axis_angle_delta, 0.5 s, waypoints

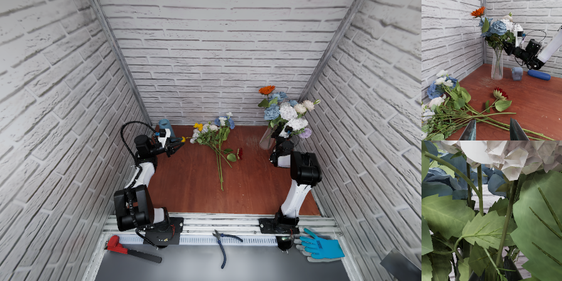R 522 -380 253, 92 -16 36, -17 -99 -2, 14. L 339 219 295, 41 -91 0, -91 -41 2, 30. Camera -131 64 894, 63 0 -78, 1 -100 1

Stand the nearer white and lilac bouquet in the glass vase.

right position: 0.3 0.2 -2.2; rotation: 0.88 0.23 0.41 2.3; gripper: 1.2
left position: 0.0 0.0 0.0; gripper: 3.0
